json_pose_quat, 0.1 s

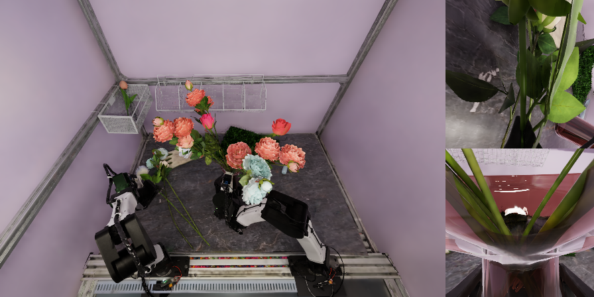R 341 25 130, 96 -26 -1, -26 -96 1, 78. L 300 374 90, 61 -31 -73, 50 -56 66, 1. Camera -121 60 878, 65 0 -76, 0 -100 -1
{"right": {"position": [0.341, 0.025, 0.130], "rotation": [0.098, 0.704, -0.090, 0.697], "gripper": 0.078}, "left": {"position": [0.300, 0.374, 0.090], "rotation": [0.284, 0.852, 0.371, 0.235], "gripper": 0.001}}

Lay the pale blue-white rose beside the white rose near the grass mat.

{"right": {"position": [0.340, 0.024, 0.130], "gripper": 0.036}, "left": {"position": [0.304, 0.381, 0.052], "rotation": [0.254, 0.864, 0.384, 0.202], "gripper": 0.000}}
